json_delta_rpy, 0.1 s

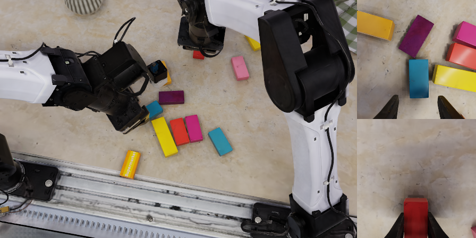R 399 -42 20, 31 1 -95, 2 -100 -1, 28. L 185 68 44, 26 -31 -91, -73 -68 2, 50. Camera -111 -66 717, 40 6 -92, 17 -99 1

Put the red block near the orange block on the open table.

{"right": {"rotation": {"roll": -0.3, "pitch": 0.0, "yaw": 0.0}, "grip": 0.20}, "left": {"position": {"x": 0.2, "y": 0.1, "z": -0.4}, "grip": 0.54}}
